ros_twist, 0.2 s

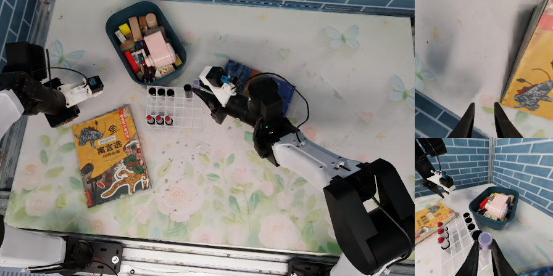R 423 49 117, 44 86 -25, 89 -45 0, 16. L 366 378 56, 21 4 -98, -83 -53 -19, 27. Camera 152 5 750, 23 2 -97, 9 -100 0

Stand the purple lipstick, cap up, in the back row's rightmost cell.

right_twist: {linear: {x: 0.001, y: -0.004, z: -0.030}, angular: {x: 0.00, y: 0.00, z: 0.00}}
right_gripper: {position: 0.009}
left_twist: {linear: {x: 0.000, y: 0.000, z: 0.000}, angular: {x: 0.00, y: 0.00, z: 0.00}}
left_gripper: {position: 0.027}
